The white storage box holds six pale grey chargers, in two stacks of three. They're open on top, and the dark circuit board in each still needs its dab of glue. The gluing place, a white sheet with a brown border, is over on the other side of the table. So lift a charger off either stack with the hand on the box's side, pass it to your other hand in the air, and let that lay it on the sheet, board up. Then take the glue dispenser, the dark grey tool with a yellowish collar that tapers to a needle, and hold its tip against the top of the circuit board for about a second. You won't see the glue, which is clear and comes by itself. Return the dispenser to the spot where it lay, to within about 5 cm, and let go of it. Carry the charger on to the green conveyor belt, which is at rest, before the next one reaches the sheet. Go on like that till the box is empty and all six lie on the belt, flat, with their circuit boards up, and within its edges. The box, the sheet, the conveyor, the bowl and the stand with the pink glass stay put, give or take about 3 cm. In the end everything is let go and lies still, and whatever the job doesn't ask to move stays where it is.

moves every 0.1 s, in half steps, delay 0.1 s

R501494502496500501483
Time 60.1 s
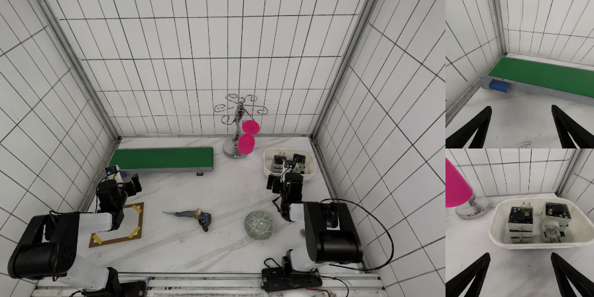C548 R562692383508544590599503490094 L389687377478534591597495525093

R501488504492500500483
R502470514480502503491
R503444526472502505500
R506432538456504508500
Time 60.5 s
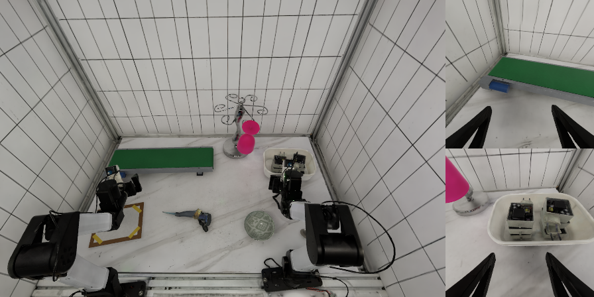C548 R562691384508550586599503489078 L389687377478534591597495525093

R507446533440506510500
R506478529425506512500
R508514523414506513500
R510542520407506515500
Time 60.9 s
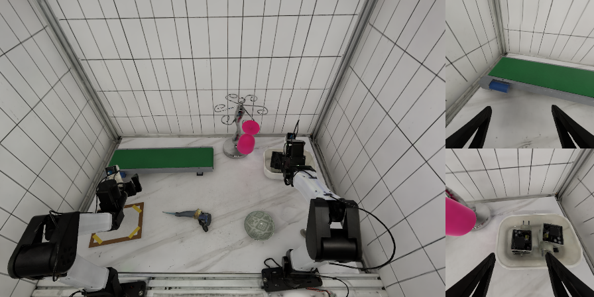C548 R563675398508564576599503487078 L389687377478534591597495525093

R510548522407506515500
R508542523415506515500
R507536517421506515500
R503538497429506513500
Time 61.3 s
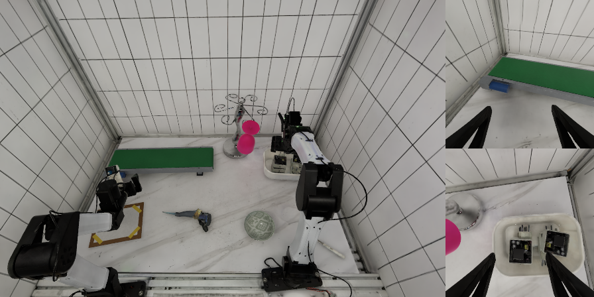C548 R566678412506588548599502484078 L389687377478534591597495525093

R502540483437506511500
R498544461449504510500
R496542453458504507500
R496530453471504506500
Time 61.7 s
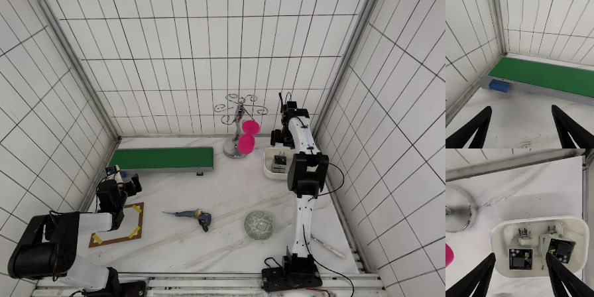C548 R566683416503596526598502482078 L389687377478534591597495525093

R497514472481504505500
R499506482488502503500
R499506488493502504500
R499510488493502504500
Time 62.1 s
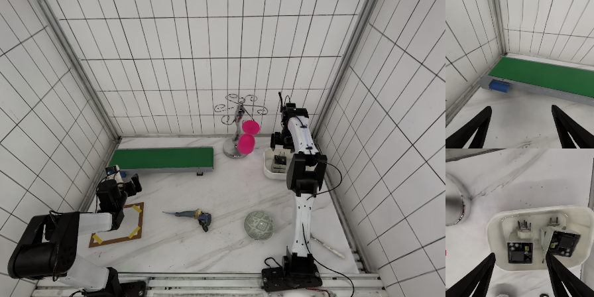C548 R566684413503598519598501481078 L389687377478534591597495525093

R499510488493502504500
R499510490492502502500
R500508492494502502500
R499506498
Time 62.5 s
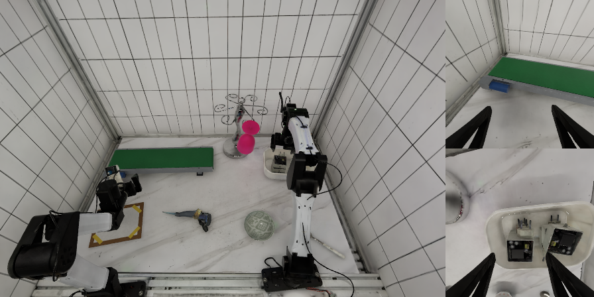C548 R566685411502599517598502481078 L389687377478534591597495525093

hold
R501496504
R501496504
hold
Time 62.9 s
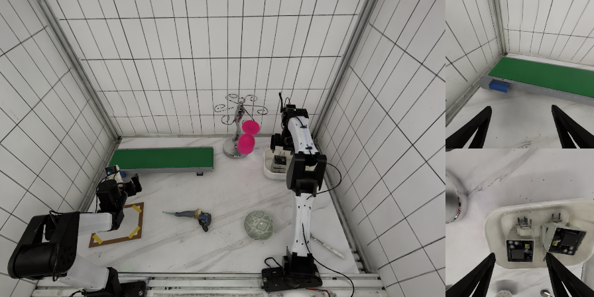C548 R566686411501599515598502480078 L389687377478534591597495525093

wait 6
R501506502
R501514502498500501500
R500526500494500500500
R499538496490500501500
R499546496488500501500
